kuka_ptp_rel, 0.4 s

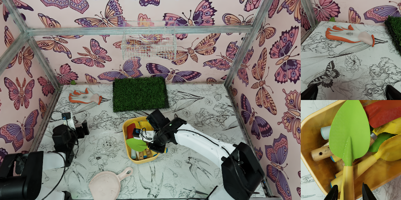R joints 41 90 66 -45 -7 -35, 253 -54 110, 18 33 -93, 97 -24 10, 32. L joints 4 88 21 46 -1 -1, 386 334 95, 93 9 -36, 10 -99 3, 90. Camera -107 -40 888, 63 -1 -78, -2 -100 0

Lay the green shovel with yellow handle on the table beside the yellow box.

R: PTP_REL {A1 1.07, A2 2.87, A3 -2.76, A4 6.09, A5 0.69, A6 0.96}
R: GRIP(31.9)
